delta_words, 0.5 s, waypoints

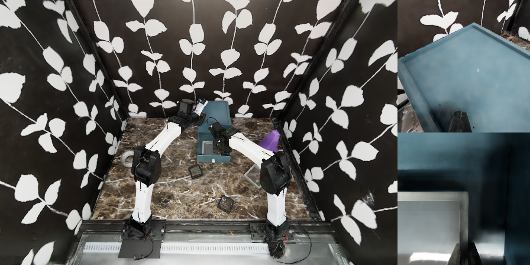R 133 802 509, 2 95 32, 100 -1 -4, 8. L 35 671 667, 59 46 66, 74 0 -67, 0. Camera 907, 1 78 62, 100 -1 0

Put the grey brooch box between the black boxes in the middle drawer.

R up 2 tipaway 0 close 8 L left 4 down 26 near 7 tipnear 5 tipleft 2
